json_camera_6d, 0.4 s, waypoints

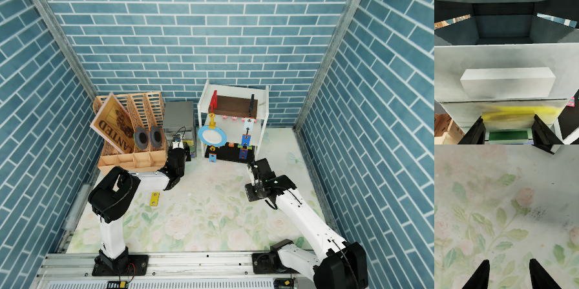R 152 195 822, -11 27 96, 97 -20 17, 45. L -178 3 971, -7 -62 78, 100 -5 5, 50. Camera 894, 1 -64 -77
{"right": {"position": [0.152, 0.195, 0.822], "rotation": [-0.237, -0.942, 0.238, 0.965, -0.200, 0.169], "gripper": 0.045}, "left": {"position": [-0.178, 0.003, 0.971], "rotation": [-0.010, -0.786, -0.618, 0.998, -0.049, 0.047], "gripper": 0.050}}

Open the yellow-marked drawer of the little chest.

{"right": {"position": [0.152, 0.195, 0.822], "rotation": [-0.237, -0.942, 0.238, 0.965, -0.200, 0.169], "gripper": 0.044}, "left": {"position": [-0.177, 0.035, 0.944], "rotation": [-0.020, -0.780, -0.625, 0.997, -0.062, 0.045], "gripper": 0.039}}
